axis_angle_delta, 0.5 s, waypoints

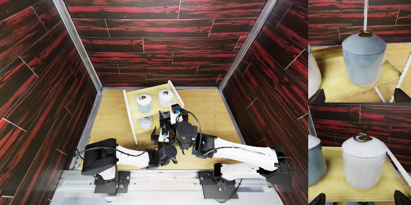R 241 -14 361, 95 28 -11, 28 -96 4, 86. L 223 7 199, 99 -6 -10, -6 -100 -2, 85. Camera -114 59 876, 62 0 -78, 0 -100 0

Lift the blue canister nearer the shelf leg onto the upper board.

right position: 6.4 1.6 0.9; rotation: 0.15 -0.04 -0.99 8.2; gripper: 8.6
left position: 7.0 -1.3 -0.2; rotation: 0.05 0.01 1.00 9.9; gripper: 8.7
